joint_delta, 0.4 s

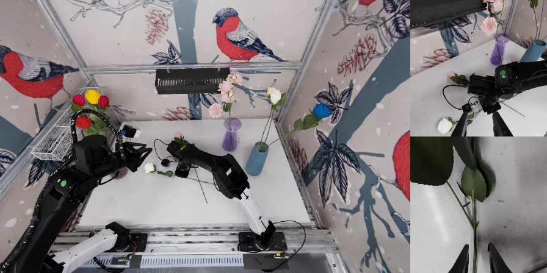R joints 48 132 107 -54 -4 -29, 319 69 27, 6 21 -98, 98 -22 1, 26. L joints -25 53 74 -46 11 6, 248 154 368, 72 -54 -43, -60 -80 -1, 30. Camera -120 -74 871, 64 1 -77, -1 -100 -2

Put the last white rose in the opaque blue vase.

R502505486509500507499
